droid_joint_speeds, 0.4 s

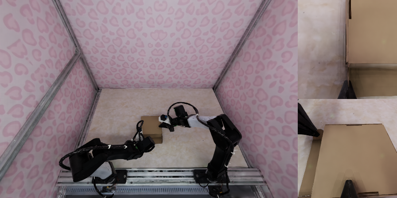R joints 25 108 55 -3 -48 -48, 307 -16 67, 1 84 -55, 100 -1 1, 0. L joints -59 81 27 -10 -33 -54, 214 124 31, 64 -2 -77, 3 -100 6, 0. Camera -113 73 892, 63 0 -77, 0 -100 0

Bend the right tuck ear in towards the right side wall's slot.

[0.01, 0.00, -0.01, 0.02, 0.00, 0.01, 1.00, 0.00, 0.00, 0.00, 0.00, 0.00, 0.00, 1.00]
